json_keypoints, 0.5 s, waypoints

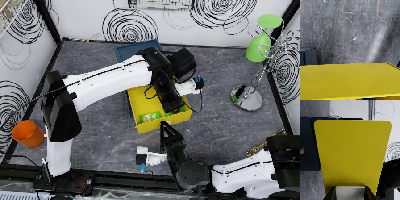R 153 -34 191, 92 38 0, 0 1 100, 36. L 240 -67 175, 5 -30 -95, -93 -37 7, 37. Camera -117 -7 763, 54 4 -84, 7 -100 0
{"right": {"points": [42.1, -79.3, 191.0, 153.1, -33.9, 162.8, 153.0, -33.1, 218.4]}, "left": {"points": [234.2, -31.0, 289.8, 213.7, -77.1, 177.3, 266.4, -56.0, 173.4]}}

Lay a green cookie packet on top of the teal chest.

{"right": {"points": [42.4, -79.3, 191.1, 153.4, -33.8, 168.5, 153.2, -33.1, 213.3]}, "left": {"points": [212.4, -4.5, 378.6, 224.3, -73.9, 277.5, 270.9, -43.5, 277.4]}}
